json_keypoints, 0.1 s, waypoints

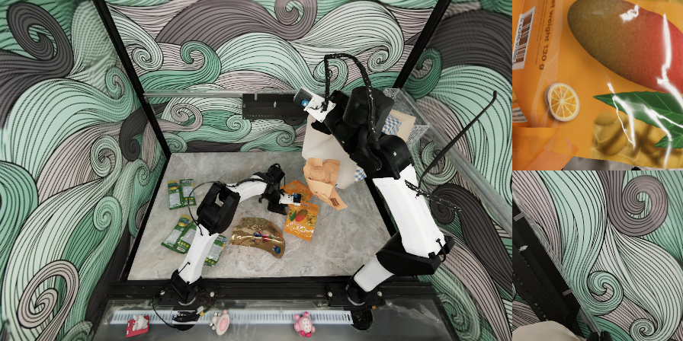R 362 -116 592, 98 19 -3, 12 -47 87, 3. L 342 -77 41, -8 -54 -84, -97 24 -6, 37. Camera -153 60 887, 65 0 -76, 0 -100 0
{"right": {"points": [243.8, -139.0, 595.4, 360.2, -110.4, 581.9, 362.9, -121.4, 602.4]}, "left": {"points": [352.0, -12.0, 141.3, 314.5, -69.9, 39.0, 370.0, -83.7, 42.5]}}

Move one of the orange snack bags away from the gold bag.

{"right": {"points": [243.2, -138.6, 595.8, 360.0, -111.9, 583.2, 362.3, -121.4, 600.7]}, "left": {"points": [326.3, -46.8, 121.5, 280.6, -98.5, 19.4, 335.2, -113.6, 18.3]}}
